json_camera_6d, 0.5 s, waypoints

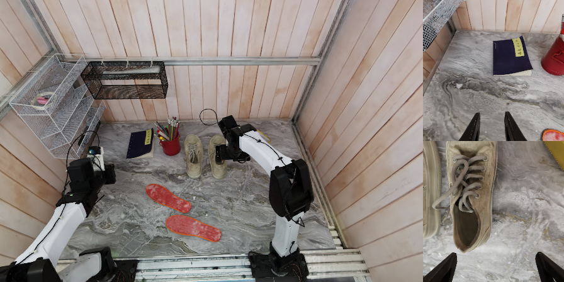R 85 76 913, -3 40 92, 100 -4 5, 92. L -416 104 839, -9 -31 95, 99 -8 7, 30. Camera 869, 0 -64 -76
{"right": {"position": [0.085, 0.076, 0.913], "rotation": [-0.060, -0.917, 0.394, 0.998, -0.043, 0.052], "gripper": 0.092}, "left": {"position": [-0.416, 0.104, 0.839], "rotation": [-0.053, -0.947, -0.316, 0.994, -0.079, 0.070], "gripper": 0.030}}

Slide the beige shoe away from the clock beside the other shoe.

{"right": {"position": [0.137, 0.075, 0.878], "rotation": [-0.060, -0.964, 0.257, 0.998, -0.050, 0.047], "gripper": 0.093}, "left": {"position": [-0.416, 0.105, 0.839], "rotation": [-0.048, -0.947, -0.317, 0.995, -0.075, 0.072], "gripper": 0.030}}
